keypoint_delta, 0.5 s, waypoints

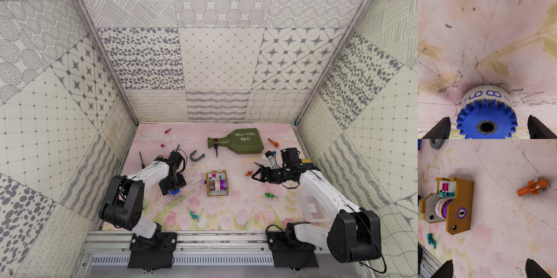R 246 756 377, -60 76 25, 80 58 16, 68. L -177 849 357, 0 100 0, 89 0 46, 74. Camera 882, 0 77 63, 100 0 0

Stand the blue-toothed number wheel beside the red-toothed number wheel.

R500500500496497499504502501 L499501500465500481535500517
